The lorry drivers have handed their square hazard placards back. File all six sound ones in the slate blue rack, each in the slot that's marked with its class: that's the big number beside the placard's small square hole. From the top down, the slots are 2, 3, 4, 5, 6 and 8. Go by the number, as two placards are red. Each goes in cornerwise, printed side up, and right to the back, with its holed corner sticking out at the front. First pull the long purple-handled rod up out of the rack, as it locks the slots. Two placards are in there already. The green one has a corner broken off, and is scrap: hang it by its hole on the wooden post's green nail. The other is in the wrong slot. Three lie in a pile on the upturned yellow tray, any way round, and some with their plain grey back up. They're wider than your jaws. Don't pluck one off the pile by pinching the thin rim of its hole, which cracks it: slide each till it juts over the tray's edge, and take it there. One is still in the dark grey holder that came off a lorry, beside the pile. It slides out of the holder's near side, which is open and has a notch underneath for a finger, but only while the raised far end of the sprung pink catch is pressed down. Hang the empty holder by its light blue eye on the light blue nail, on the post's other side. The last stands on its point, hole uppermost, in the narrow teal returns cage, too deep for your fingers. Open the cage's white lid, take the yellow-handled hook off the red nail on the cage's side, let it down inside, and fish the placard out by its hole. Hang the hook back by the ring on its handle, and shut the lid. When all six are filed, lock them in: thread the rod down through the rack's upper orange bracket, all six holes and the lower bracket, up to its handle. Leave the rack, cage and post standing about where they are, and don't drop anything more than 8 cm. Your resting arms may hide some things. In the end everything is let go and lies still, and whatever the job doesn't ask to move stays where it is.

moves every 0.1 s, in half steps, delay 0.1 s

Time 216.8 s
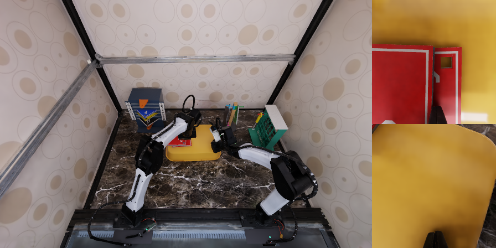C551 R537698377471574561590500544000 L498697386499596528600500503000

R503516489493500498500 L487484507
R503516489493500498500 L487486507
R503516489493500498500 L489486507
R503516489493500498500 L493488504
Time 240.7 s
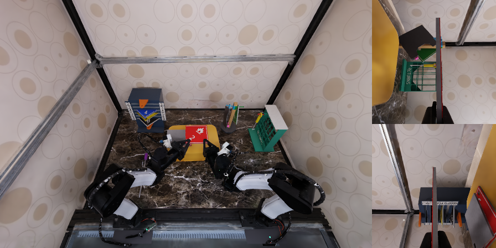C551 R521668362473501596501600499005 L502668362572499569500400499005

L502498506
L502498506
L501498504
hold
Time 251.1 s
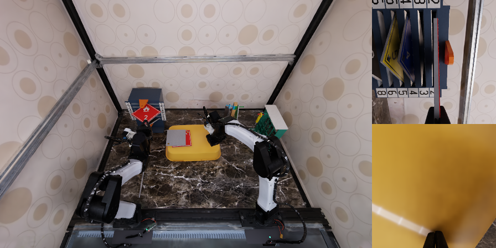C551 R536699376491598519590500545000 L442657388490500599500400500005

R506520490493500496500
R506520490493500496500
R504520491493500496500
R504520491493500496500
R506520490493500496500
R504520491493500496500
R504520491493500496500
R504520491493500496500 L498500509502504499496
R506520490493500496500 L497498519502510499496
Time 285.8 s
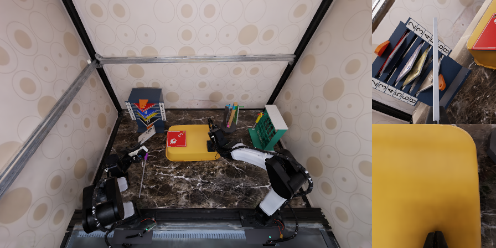C551 R536698377491574566599502511000 L433678366537506593544587477005

R505516486493498498500 L484518500550480603496
R505516486493500498500 L490512501537486579496
R505516486493500498500 L492504502527490557496
R507516486493500498500 L493488504522494536496
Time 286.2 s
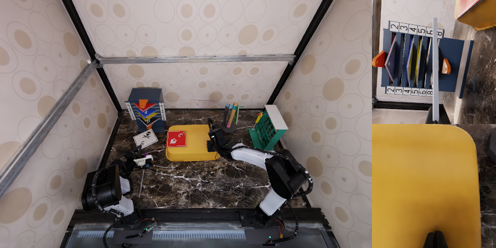C551 R536698377491574566599502511000 L432685365529506596507599491005

R507516488493500498500 L495486503515498519496
R507516488493498498500 L497488503509498510496
R505516486493498498500 L499492502505500505496
R505516486493498498500 L498496501
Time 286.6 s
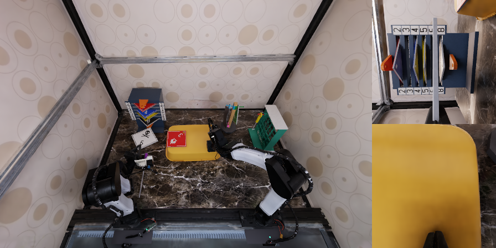C551 R536698377491574566599502511000 L432684365527504596499600497005

R505516486493500498500 L498496501
R505516486493500498500
R505516486493500498500
R507516488493500498500
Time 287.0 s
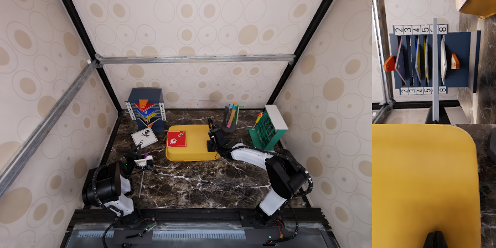C551 R536698377491574566599502511000 L432683365527502596499600498005

R507516488493500498500
R507516488493498498500
R505516486493498498500
R505516486493500498500
R505516486493500498500 L503498512502502499496
R505516486493498498500 L504498522502504499496
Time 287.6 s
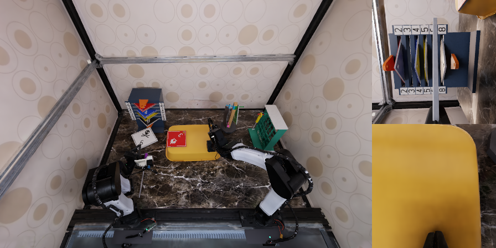C551 R536698377491574566599502511000 L432684365527503596499600497005

R507516488493500498500 L504498545504508499496
R505516486493498498500 L506492562506510500496
R505516486493500498500 L511492574506514498496
R505516486493500498500 L513492573506516498496
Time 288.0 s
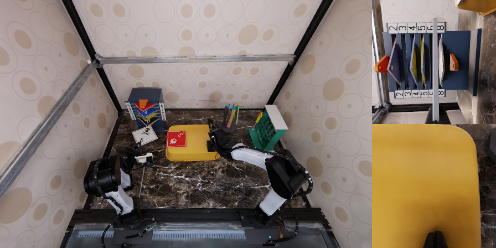C551 R536698377491574566599502511000 L431685374530502595498600498005

R507516486493500498500 L511494565503514497496
R507516488493500496500 L511498559501510498496
R507516488493500498500 L514500546499508496496
R505516486493498498500 L513504540497506497496
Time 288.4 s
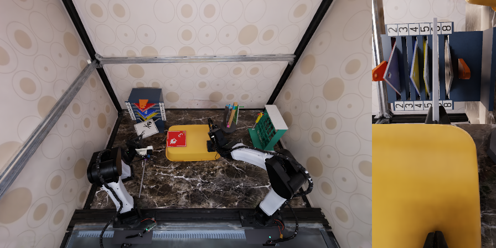C551 R536698377491574566599502511000 L432683385534498594497600503005

R505516486493498498500 L509506525495504495496
R507516486493500498500 L506508515495502495496
R505516486493500498500 L504508507495502495496
R507516486493500498500 L504508507495502495496
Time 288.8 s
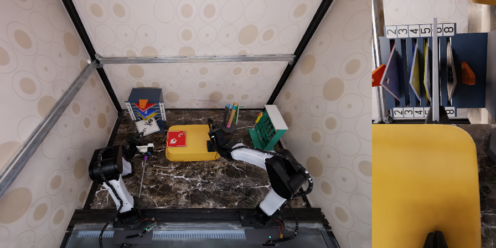C551 R536698377491574566599502511000 L432684387535498593497600503005

R507516486493498498500 L503506505495502495496
R507516486493498498500 L503504505
R505516486493498498500 L505504505
R505516486493500498500 L505504503
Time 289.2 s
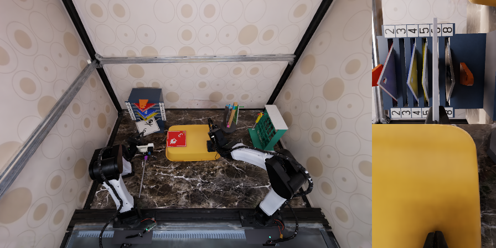C551 R536698377491574566599502511000 L432684388536499593499600501005

R505516486493500498500
R505516486493500498500
R507516488493500498500
R507516488493500498500
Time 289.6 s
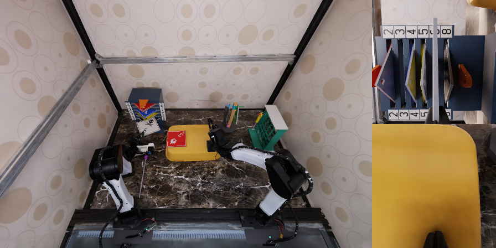C551 R536698377491574566599502511000 L433685388536500593500600500005

R507516486493498498500
R505516486493498498500 L479498506502486501496
R505516486493498498500 L460496513502474499496
R505516486493500498500 L450496513502468499496
R505516486493500498500 L446494514502464499496
R505516486493500498500 L459494509502472501496
R507516488493500498500 L470494506502480501496
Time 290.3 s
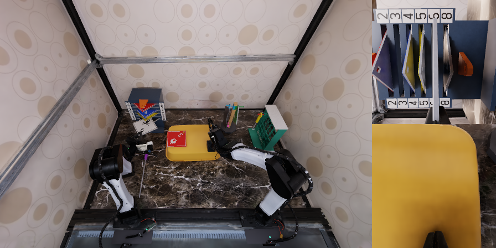C551 R536698377491574566599502511000 L427685389524500597500600500005

R507516488493500498500 L482494503502488501496
R507516486493498498500 L488494501502492501496
R505516486493498498500 L492494500502494501496
R505516486493498498500 L492494500
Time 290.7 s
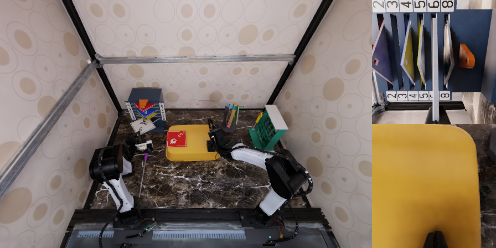C551 R536698377491574566599502511000 L426685390521500598500600500005

R505516486493500498500 L494494500
R505516486493500498500 L496494499
R505516486493500498500 L498494501
R507516488493500498500 L500494500
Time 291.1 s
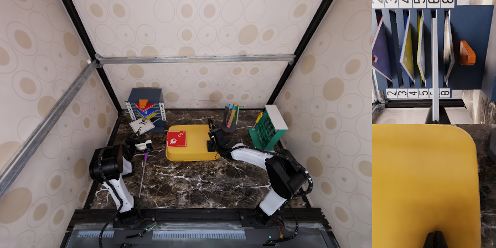C551 R536698377491574566599502511000 L425685390519500598500600500005

R507516488493500498500 L500494500
R507516486493498498500 L502494499
R505516486493498498500 L502494499
R505516486493498498500 L502494499
R505516486493500498500 L502494499
R505516486493500498500 L502494499
R507516486493500498500 L502494499
R507516488493500498500 L500496500
R507516488493498498500 L499496498
R505516486493498498500
R505516486493500498500
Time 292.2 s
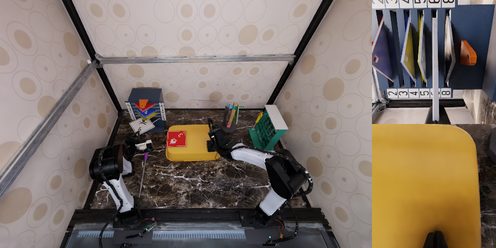C551 R536698377491574566599502511000 L425684390519500598499600501005

R505516486493500498500
R507516486493500498500 L501502510498494501496
R507516488493500498500 L503504520498488499496
R507516488493500498500 L514506538498482499496
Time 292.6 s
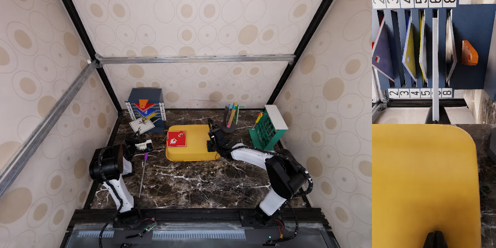C551 R536698377491574566599502511000 L426684391517499598499600501005

R505516486493498498500 L521510555498478499496
R505516486493498498500 L526512566498478499496
R507516486493498498500 L523512571498478499496
R505516486493500498500 L515512573498482499496
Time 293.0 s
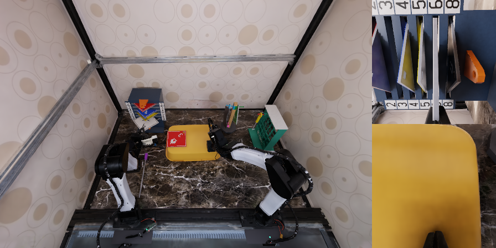C551 R536698377491574566599502511000 L433684399511499599499600501005

R505516486493500498500 L507512575498486499496
R505516486493500498500 L499512566498490499496
R507516488493500496500 L497510559498494501496
R507516488493500498500 L497510544
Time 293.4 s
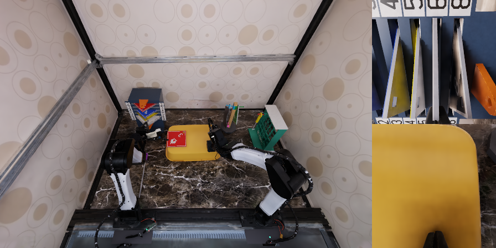C551 R536698377491574566599502511000 L434684409506499600500600501005

R507516488493500498500 L499510535
R505516486493498498500 L500510525
R505516486493498498500 L500510516
R507516486493498498500 L501510512
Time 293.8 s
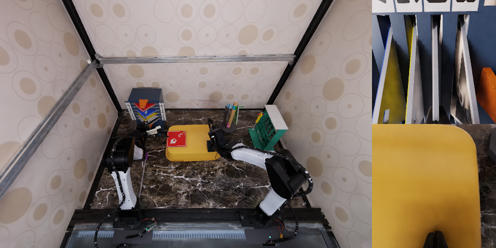C551 R536698377491574566599502511000 L434684413505500600499600500005

R505516486493500498500 L501510510
R505516486493500498500 L501510510
R507516486493500498500 L502510508
R507516488493500498500 L501508504
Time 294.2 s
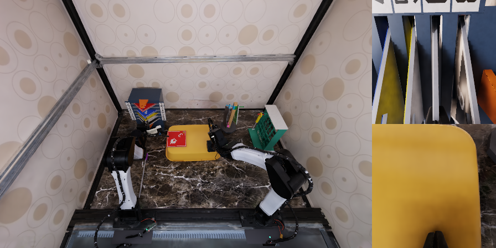C551 R536698377491574566599502511000 L434684413506499600499600501005

R507516486493498498500 L499508502
R505516486493498498500 L499508502
R505516486493498498500 L499508502
R507516486493500498500 L499508502
R505516486493500498500 L499508502
R505516486493500498500 L499506502
R505516486493498498500 L499508502
R507516488493500498500 L499508502
R507516488493500498500 L499508502
R505516486493498498500 L499508502499500498514
R507516486493498498500 L499508502499500498513
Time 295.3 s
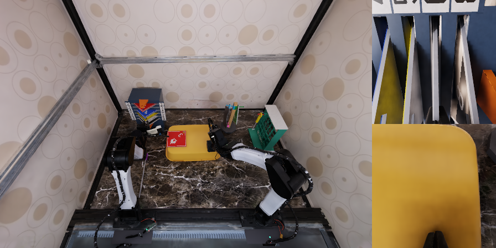C551 R536698377491574566599502511000 L434684413506499600499600501006

R505516486493498498500 L499506502498500499510
R505516486493500498500 L499508498
R505516486493500498500 L499510498
R507516486493500498500 L499510498
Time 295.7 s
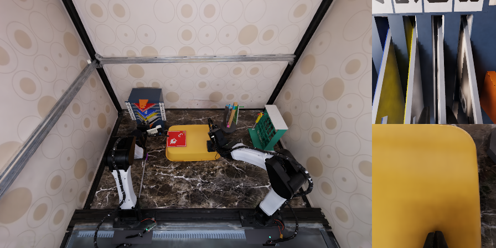C551 R536698377491574566599502511000 L434684414506498600499600502017

R507516488493498498500 L499508480498500499500
R507516488493498498500 L498506461
R505516486493498498500 L496512437495498497500
R505516486493500498500 L492504423497498495500
R505516486493500498500 L519510423480498472493
R505516486493500498500 L548524425461498452493
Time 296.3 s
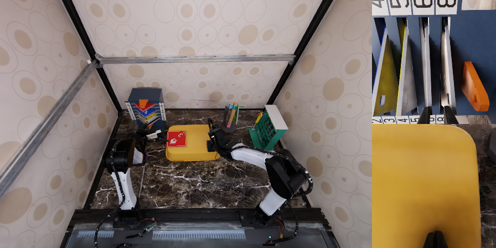C551 R536698377491574566599502511000 L434688403505504600502600496014

R507516488493498498500 L585524436445494434486
R507516488493500496500 L603526442434490422489
R505516486493498498500 L598538447426480422500
R507516486493500498500 L586552450418472424500
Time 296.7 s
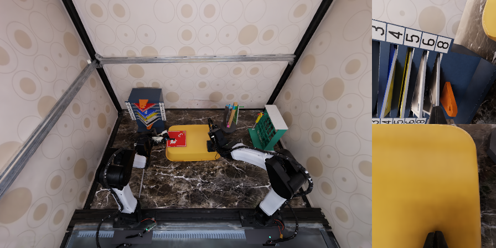C551 R536698377491574566599502511000 L452686395512524596534590473000

R507516486493500498500 L579548454418466431500
R505516486493500498500 L576544451417462435500
R505516486493498498500 L570536452421460442500
R507516486493498498500 L564530454424458448500
